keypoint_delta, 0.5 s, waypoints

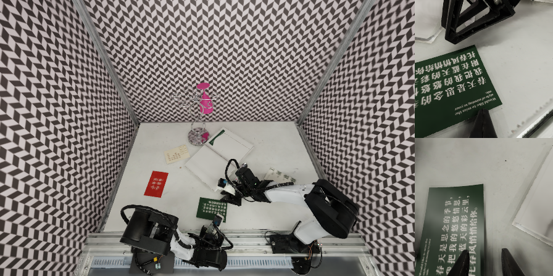R 65 837 301, -73 68 3, 17 13 98, 32. L 42 869 185, 46 48 74, 86 -3 -51, 0. Camera 881, -1 78 63, 100 1 0

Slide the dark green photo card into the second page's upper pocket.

R495525490500499495501501504 L496505500496506499497505499
